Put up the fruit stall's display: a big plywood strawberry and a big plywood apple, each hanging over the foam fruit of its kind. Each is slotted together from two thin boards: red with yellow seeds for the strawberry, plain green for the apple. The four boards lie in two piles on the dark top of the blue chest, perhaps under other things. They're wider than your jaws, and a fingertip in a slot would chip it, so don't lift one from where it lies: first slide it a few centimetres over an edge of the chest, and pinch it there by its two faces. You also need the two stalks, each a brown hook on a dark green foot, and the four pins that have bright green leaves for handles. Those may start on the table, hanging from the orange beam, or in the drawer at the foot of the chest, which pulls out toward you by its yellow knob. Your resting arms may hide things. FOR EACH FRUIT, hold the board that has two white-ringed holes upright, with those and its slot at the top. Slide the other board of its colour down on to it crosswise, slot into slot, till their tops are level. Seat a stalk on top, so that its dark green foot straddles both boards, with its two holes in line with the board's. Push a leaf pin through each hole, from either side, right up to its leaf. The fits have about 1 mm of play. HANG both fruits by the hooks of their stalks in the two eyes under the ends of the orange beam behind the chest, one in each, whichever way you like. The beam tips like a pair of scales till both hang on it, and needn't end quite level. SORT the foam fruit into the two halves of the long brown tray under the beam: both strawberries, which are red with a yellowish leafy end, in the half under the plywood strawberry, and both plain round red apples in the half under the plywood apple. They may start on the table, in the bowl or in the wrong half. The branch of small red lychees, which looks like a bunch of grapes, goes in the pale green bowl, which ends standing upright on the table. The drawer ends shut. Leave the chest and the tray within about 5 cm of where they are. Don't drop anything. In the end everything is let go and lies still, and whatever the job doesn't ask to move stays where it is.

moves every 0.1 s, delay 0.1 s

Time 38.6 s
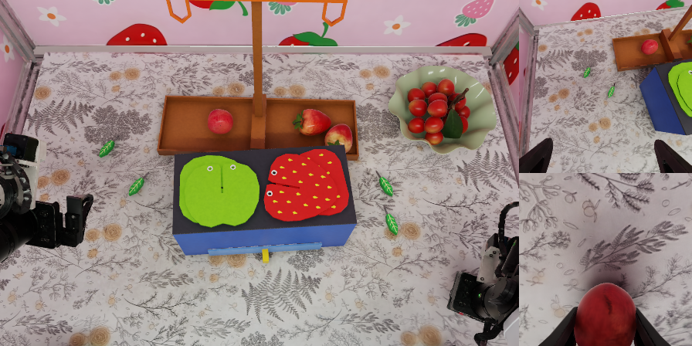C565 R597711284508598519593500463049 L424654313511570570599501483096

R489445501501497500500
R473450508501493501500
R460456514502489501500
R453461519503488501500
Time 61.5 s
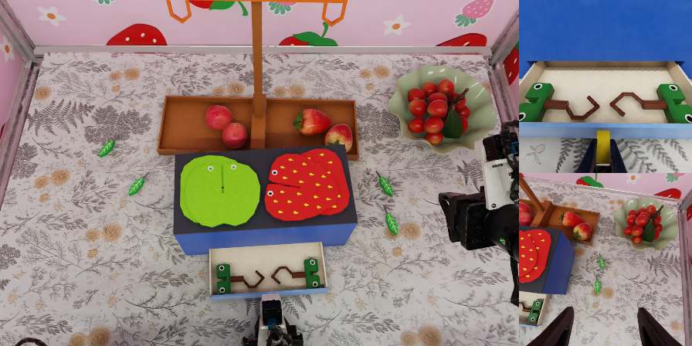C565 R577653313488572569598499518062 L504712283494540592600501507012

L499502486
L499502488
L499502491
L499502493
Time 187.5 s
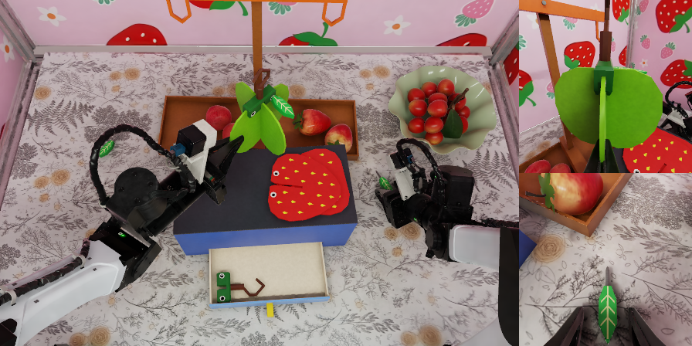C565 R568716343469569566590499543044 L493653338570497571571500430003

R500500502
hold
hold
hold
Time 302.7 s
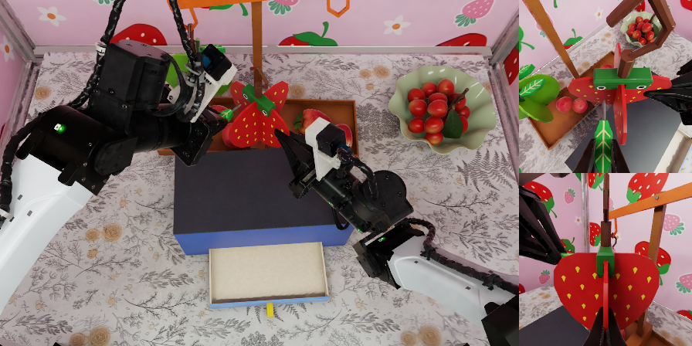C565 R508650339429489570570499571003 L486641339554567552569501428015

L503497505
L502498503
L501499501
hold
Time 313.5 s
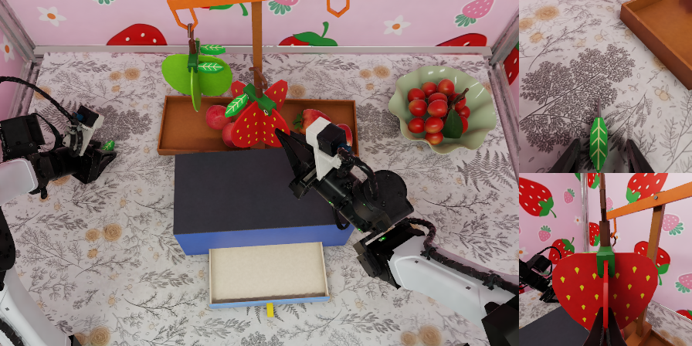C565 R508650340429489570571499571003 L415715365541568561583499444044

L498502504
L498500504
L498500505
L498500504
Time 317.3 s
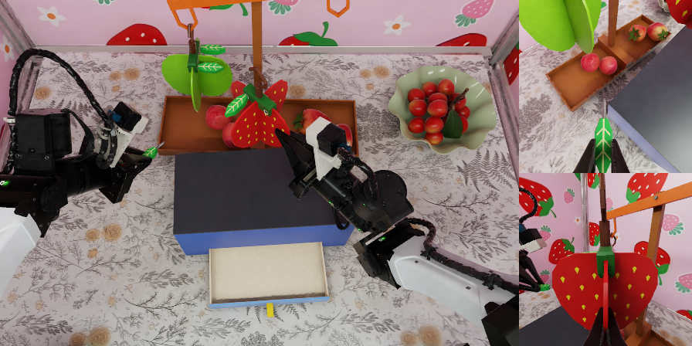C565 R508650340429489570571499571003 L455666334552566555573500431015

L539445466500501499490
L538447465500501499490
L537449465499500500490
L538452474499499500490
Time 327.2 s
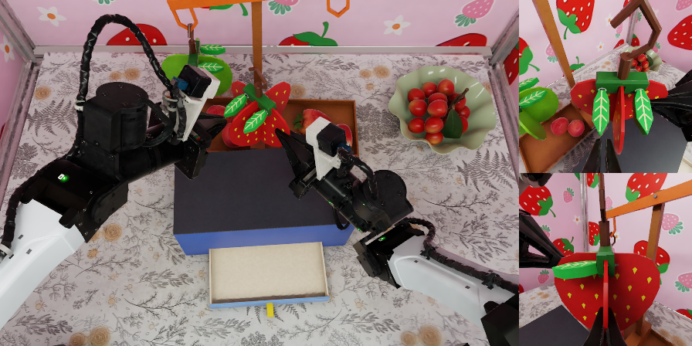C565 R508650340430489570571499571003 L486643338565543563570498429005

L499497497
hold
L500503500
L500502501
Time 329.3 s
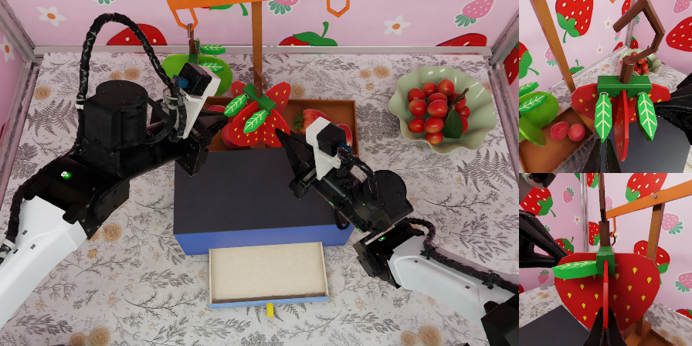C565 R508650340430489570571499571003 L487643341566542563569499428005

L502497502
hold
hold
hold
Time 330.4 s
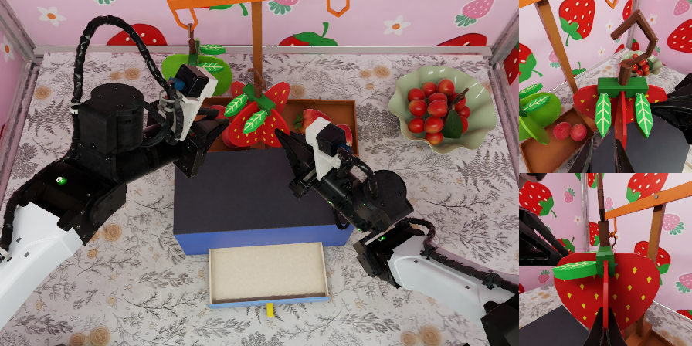C565 R508650340429489570570499571003 L485641337566540564570501428039

L498527461497492501500
L505534464496489501500
R505500503499505501499 L506533468497486501500
R509500506498510502499 L501529473499482500500
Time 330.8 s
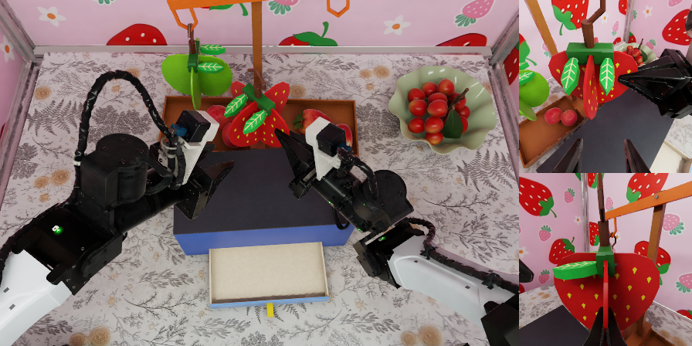C565 R508650340429489570570499571003 L487648324563543565572500430039

R512499509498514502499 L499526475500481499500
R516500511497517503499 L497525475500480498500
R518500512497519503499 L497526476500479498500
R519500513497519503499 L496526477500479498500
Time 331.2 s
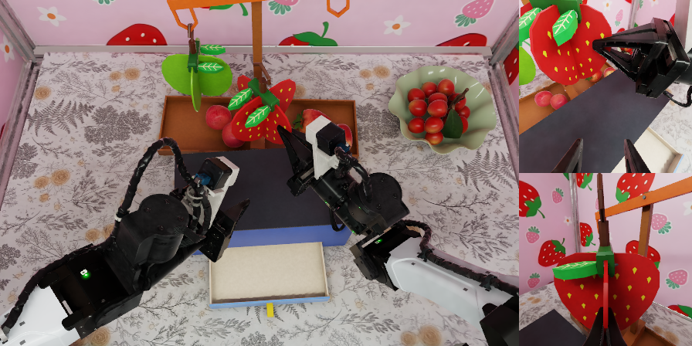C565 R509650341437489577577501564003 L492657313556545570578500438039

R520500512496520503499 L495528478500478499500
R521500513496520503499 L494530479500478499500
R520500513496520503498 L494533479500478500500
R520500513496520503498 L494538480499478501500
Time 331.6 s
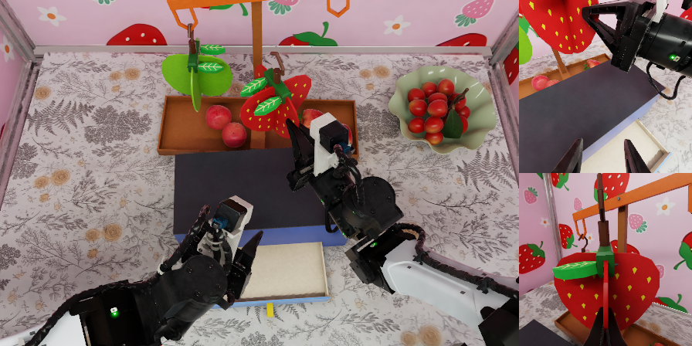C565 R514649345453489587588504548003 L497665300546544577586498449039

R520503513495520503499 L493540481500478502500
R520506513494519503499 L491541481500478502500
R520509513494519503498 L489542481500479503500
R520510512494519502498 L489539482501479503500
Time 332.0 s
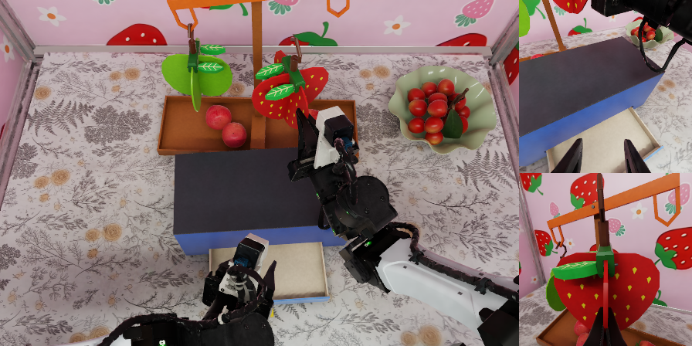C565 R518648347466488593594507535003 L501675292537546581591498460039

R519509512494519502498 L491535484501479502500
R519508512494519502498 L492533484502480502500
R519508513494519503498 L490533483503481503500
R518509512494518502499 L487532484503482504500
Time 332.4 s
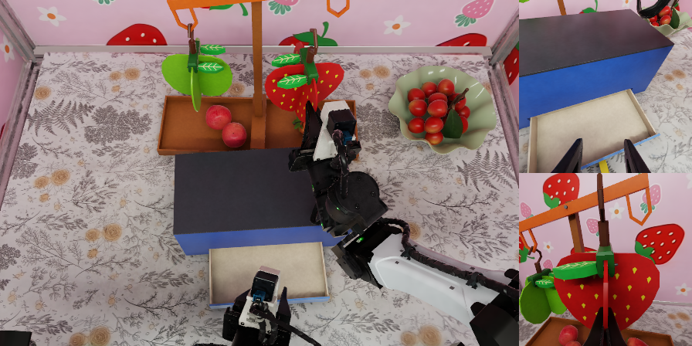C565 R522647351485489598598511516003 L507689283524548584597495475039

R515511509494514501499 L482522492504485505500
R512511509494511500498 L480517496504487506500
R509511510495509500498 L479513498505489507500
R507510511495507500498 L482513496505491508500
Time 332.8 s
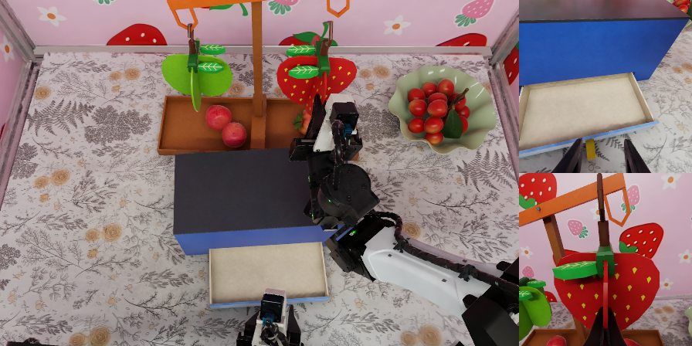C565 R525647354496491599599514505003 L509696278516550585599491486039

R507511510495506499498 L481512496505492509500
R507510509495505499498 L480509499506493510500
R507510508496504499498 L479506501506494510500
R507510507496504499498 L479505502506496511500
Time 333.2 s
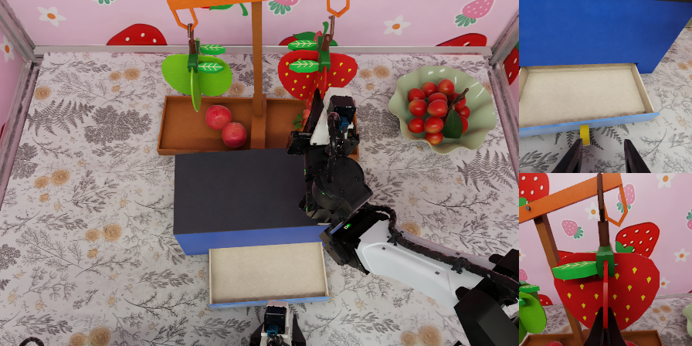C565 R525647356499491600599514502003 L510700274512550586599490493039

R507511507496504499498 L479505502506496512500
R507509507496504499498 L481505502506497512500
R507509507496504499498 L481505502506497512500
R507509506496503499498 L479503504505498512500
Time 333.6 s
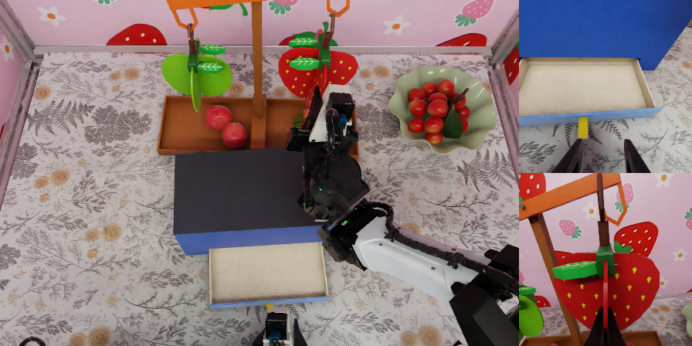C565 R525648357501492600599514500003 L510702273509550586599489495039

R507510505496503499498 L479500506505498512500
R506510504496502499498 L479498507505499513500
R506510503496502499498 L479498507505499513500
R505510503496502499498 L478499507505500513500
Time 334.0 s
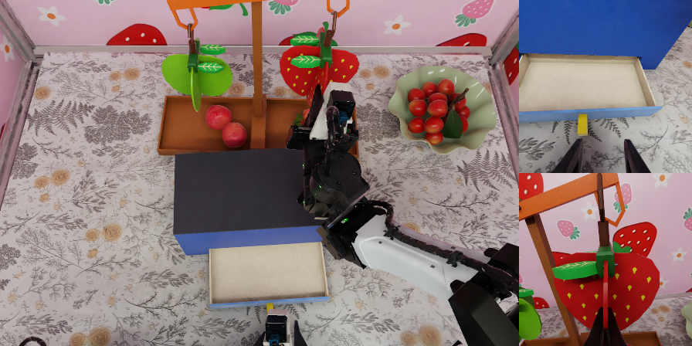C565 R526648358502492600599515500003 L511703272509550586599489497039

R505510503496502498499 L478500507505500513500
R505508503497502498499 L480500507505500513500
R503506502 L482500506505500512500
R501504501 L485499505504500509500
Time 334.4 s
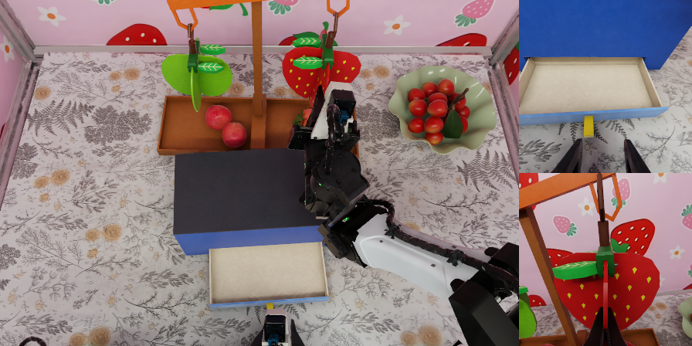C565 R527649358503494600599513498003 L508703273506549587600493497039

R500501500 L489499503503500506500
L494498502501500503500
L499498501
hold
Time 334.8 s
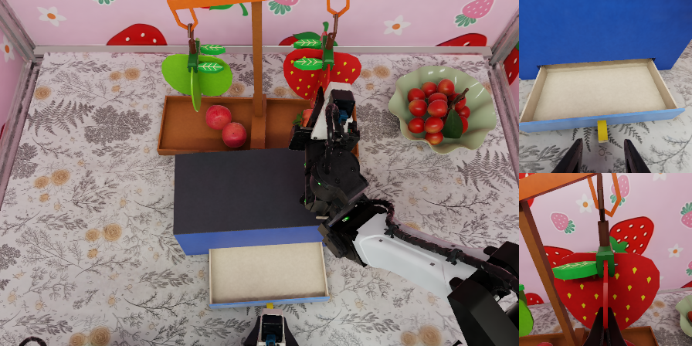C565 R527650358504495600599513497003 L505703274503547588600501496039

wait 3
R500498504
R501498508
R501498512
R500501514
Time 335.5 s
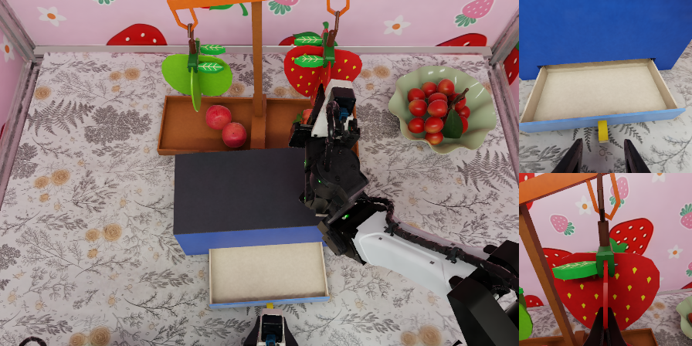C565 R528649360505494600599514496003 L505703274503547588600501496039

R499502513
R497504511
R497504509498497500498
R497505509498497500498
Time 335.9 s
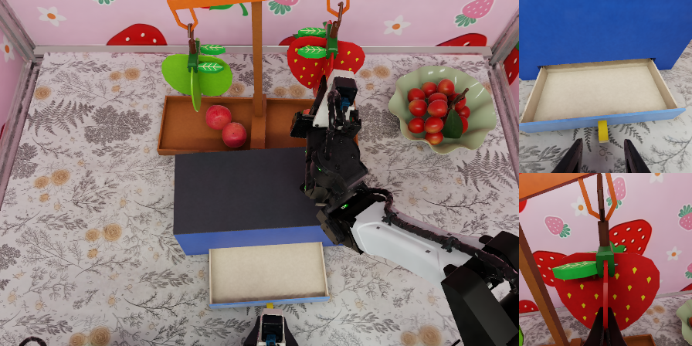C565 R528649364506494600599514495003 L505703274503547588600501496039

R497505509
R497507509
R497507506
R497505504
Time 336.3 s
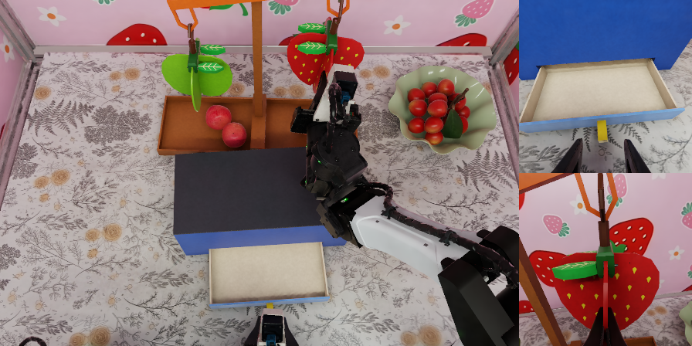C565 R529650366505495600599514495003 L505703274503547588600501496039

R497502502
R497501501
R498502501
R498502501
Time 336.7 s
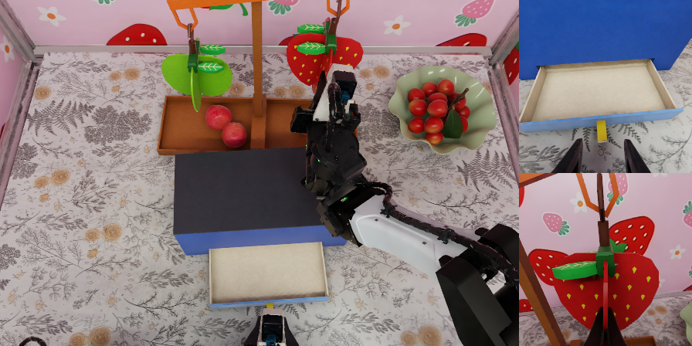C565 R528650366505495600599514496003 L505702274503547588600500496039

R498502501
R498502501
R499502500
hold
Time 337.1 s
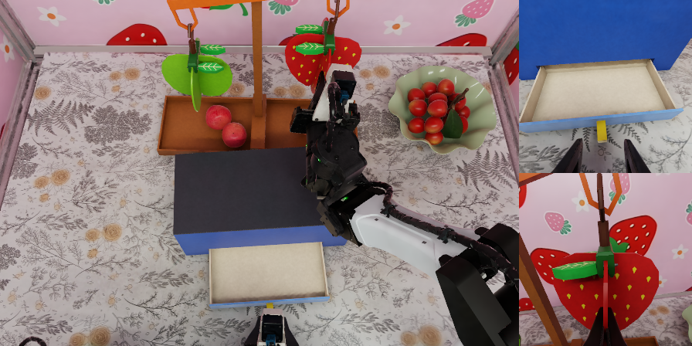C565 R528651367503496600599513497003 L505702274503547588600500496039

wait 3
R501504499
R501508499
R502511499
R502514498
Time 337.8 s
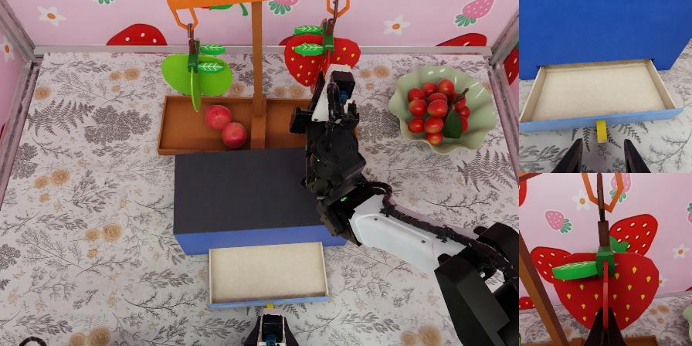C565 R527652367503496600599513497003 L505702274503547588600500496039

R503514498502500499498
R503514498503500499498
R503512499503500498498
R503511499504500497498
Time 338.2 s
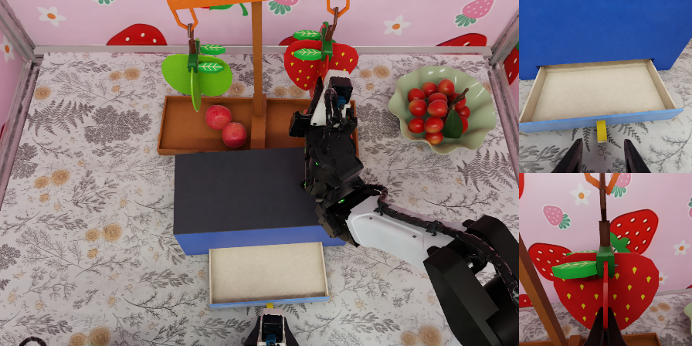C565 R528656368503495600599513497003 L505702274503547588600500496039

R504510498503500495498
R505511498502500493499
R506511497501500491498
R507511497500500490498
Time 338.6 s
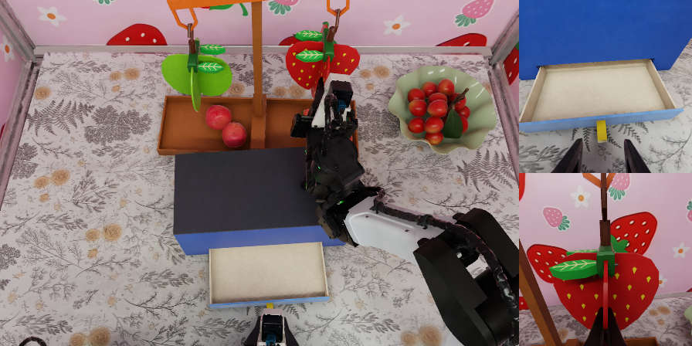C565 R529657368504492600599512497003 L505702274503547588600500496039

R507511496499499489498
R507512496499499489498
R504511496499499491498
R502509496499500493499
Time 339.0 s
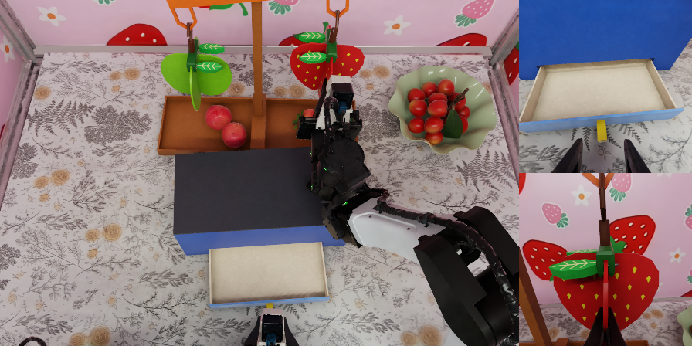C565 R531658368503491600600505497003 L505702274503547588600500496039

R501508496499500495498
R501508496498500496498
R501509496498500496498
R501509496498500496499
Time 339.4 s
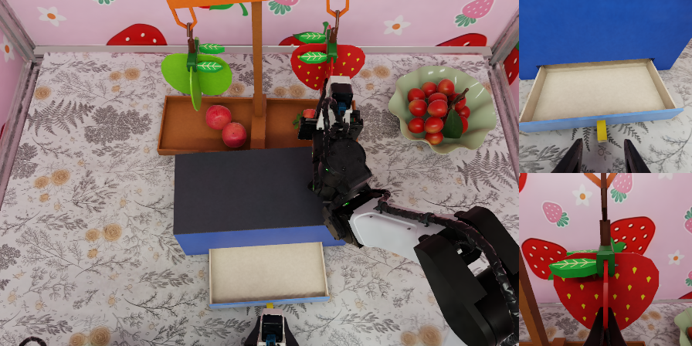C565 R531658368503491600600503498003 L505702274503547588600500496039

R501507497499500497499
R500504498
R499502499
hold
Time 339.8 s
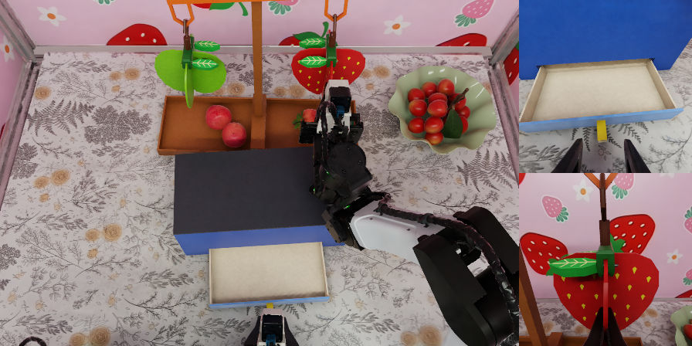C565 R531659367503492600600500497003 L505702274503547588600500496039

hold
hold
hold
hold
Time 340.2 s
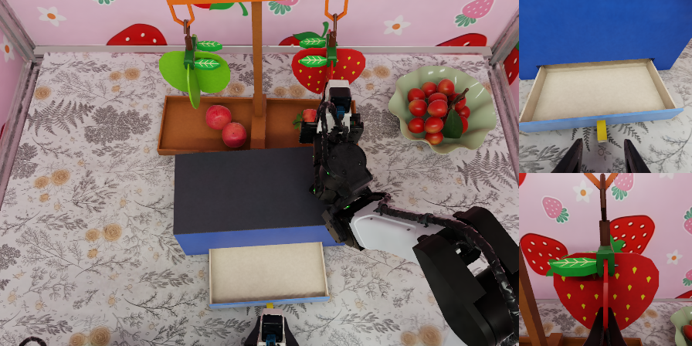C565 R531659367503491600600500497003 L505702274503547588600500496039

hold
hold
hold
hold
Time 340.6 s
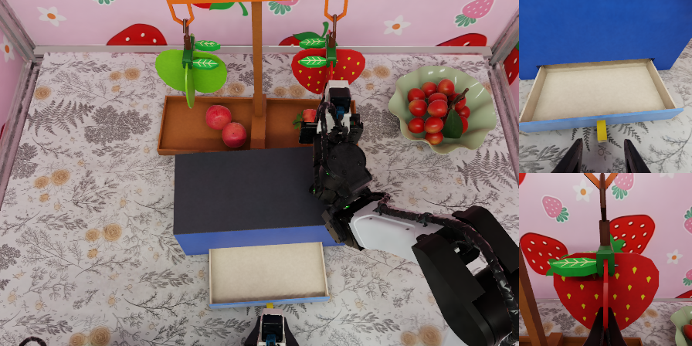C565 R531659367503492600600500497003 L505702274503547588600500496039

hold
hold
hold
hold
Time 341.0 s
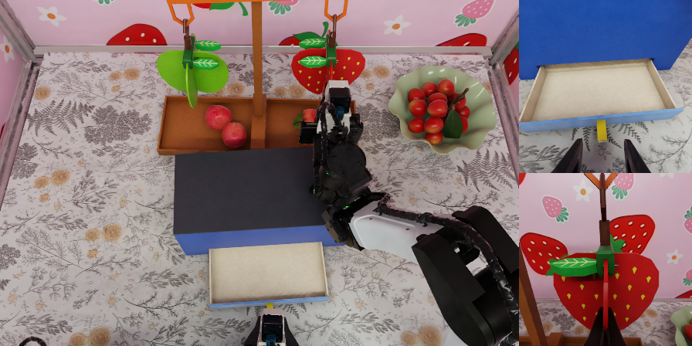C565 R531659367503492600600500497003 L505702274503547588600500496039

hold
hold
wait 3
R500500500499500500528 L499509504
R500500500499500500528 L499518508
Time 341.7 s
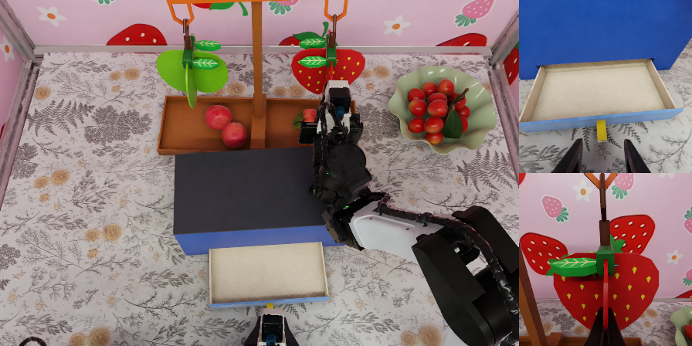C565 R531659367503492600600500497007 L505702274504547588600500496039

R500500500499500500519 L498525512
L495530516
R500500485 L495526517501500503500
R500499471 L497522516502501503500
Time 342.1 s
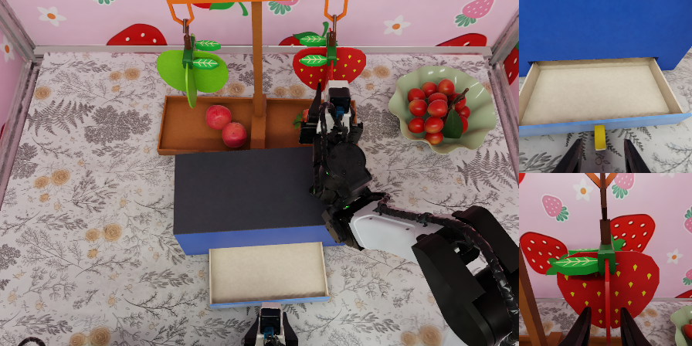C565 R531661367503493600600499497029 L505707278504548588600497497039

R501493458498499500500 L497517520503501503500
R501479455499498502500 L496514524504501504500
R505468460493497503500 L495511530505501504500
R507469465485496502500 L496507533506501503500
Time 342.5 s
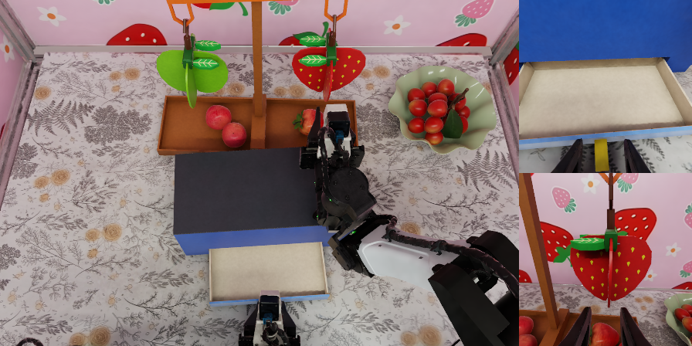C565 R531659354498497600600498502029 L505711284503548588600498497039

R508475469478494500500 L496503535507501502500
R505485471473492497500 L498499536508502501500
R501493474471491496500 L500496535508502500500
R500500476471491495500 L501494531508502499500
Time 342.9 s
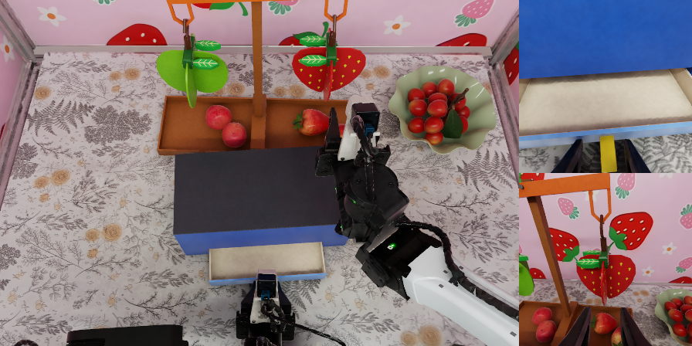C565 R534645345492512599600501508029 L502713294502546589600502497039

R501505477473492495500 L502493527508501499500
R501509483480495496500 L503493522508501498500
R501509488487497497500 L502492520507500498500
R501506492493498499500 L500493518506500498500
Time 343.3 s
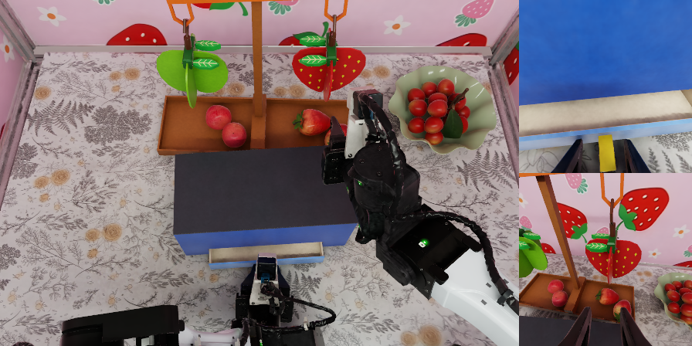C565 R533647340487534593599499514029 L503713301503543590600502495039

R501498496 L499494516506499498500
R500491498 L499496512505499498500
R500488498502500503500 L499496511504499498500
R500487499502500503500 L497497511504499499500
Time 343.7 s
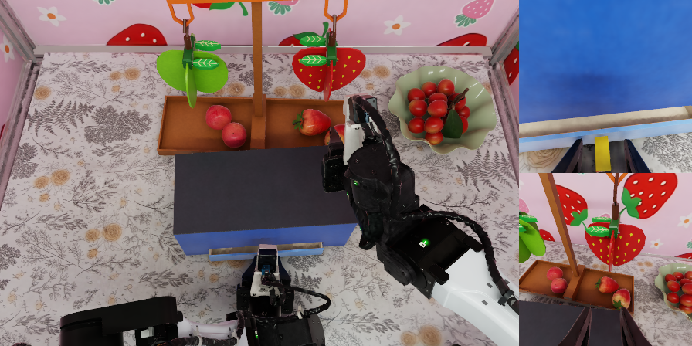C565 R533649339487538592599498515029 L504712304504542591600502495039

R501487500503501503500 L496498513503499499500
R500492501 L496499511503499499500
R500498500 L497500508503499499500
L498500504
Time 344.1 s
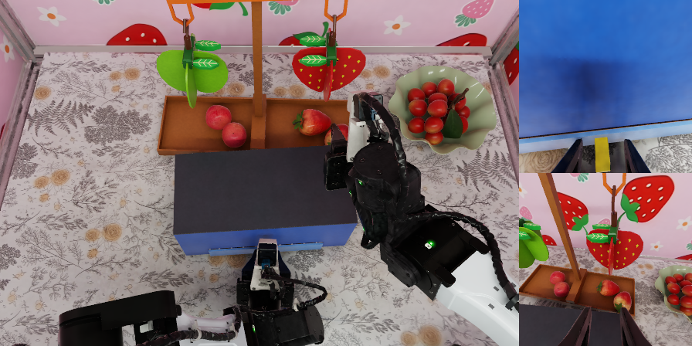C565 R534646339486536592599500515029 L503711306504540591600502495039

L498501503
L498501503
L498501504
L498500504
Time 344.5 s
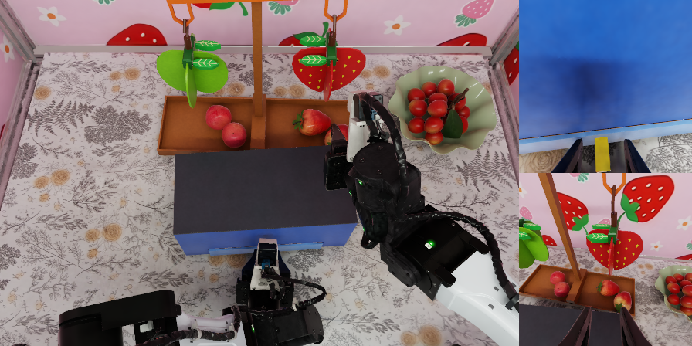C565 R534646339486536592599500515029 L503711306504540592600502494039

L498500503
L498500503
L498501503
L498500503
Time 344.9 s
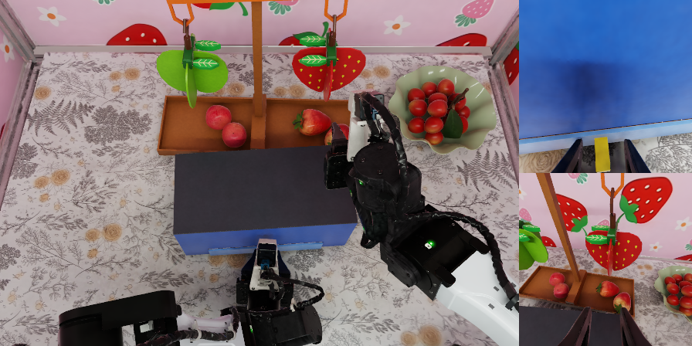C565 R534646339487535593599500514029 L503711306505540592600501494039

L498500503
R500502500 L498500503
R500502500 L498500503
R500502500 L498496494
R500502500 L499491484
R500502500 L498486477
R500502500 L499480471500501500500
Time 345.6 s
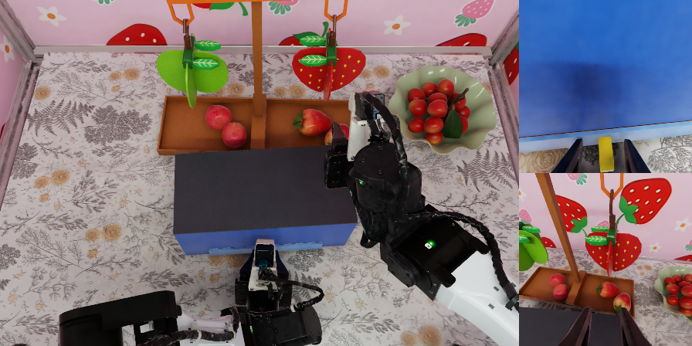C565 R534646339487535593599500514029 L502711306503539592600501496039

R500502500 L491465471499506499521
R499502500 L479453474498509499521
R499502500 L468448476497512501511
R500502500 L466451475496516504500
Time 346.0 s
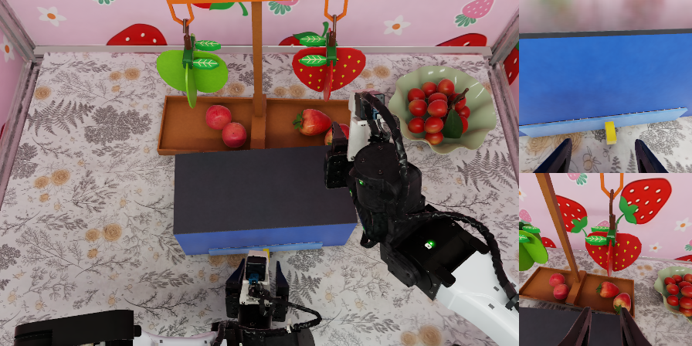C565 R534646339487535593599500514029 L499700299509538592600497492060

R500502500 L479473479495514507500
R500502500 L490494485495511509500
R499502500 L498510489495507510500
R500502500 L499514490495506509500
